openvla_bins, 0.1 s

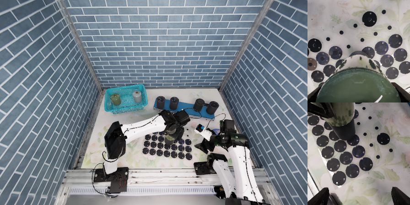R 278 229 758, -49 24 84, 57 -64 52, 86. L 110 184 785, 16 39 91, 85 41 -33, 89. Camera 883, -1 -63 -78

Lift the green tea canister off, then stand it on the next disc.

128 128 128 128 128 128 246 128 127 129 128 128 128 255
